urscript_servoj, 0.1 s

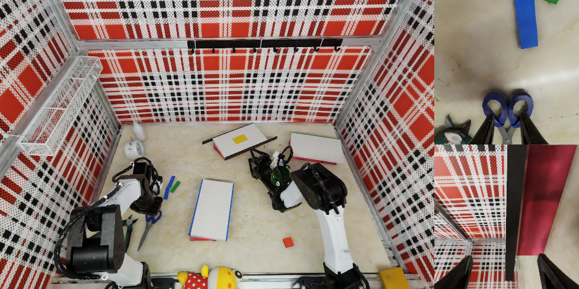R joints 22 132 50 82 -7 89, 484 -88 86, 88 48 0, 1 -1 -100, 71. L joints 3 88 49 -45 1 17, 261 314 36, 8 0 -100, -24 -97 -2, 27. Camera -112 57 890, 63 0 -77, -1 -100 -1
servoj([0.3867, 2.3107, 0.8666, 1.4361, -0.1224, 1.5462]) # right
rq_move(55) # right
servoj([0.0516, 1.5439, 0.8523, -0.7923, 0.0095, 0.2901]) # left
rq_move(178) # left

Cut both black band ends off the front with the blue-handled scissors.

servoj([0.3864, 2.3111, 0.8746, 1.4094, -0.0847, 1.5648]) # right
rq_move(51) # right
rq_move(180) # left
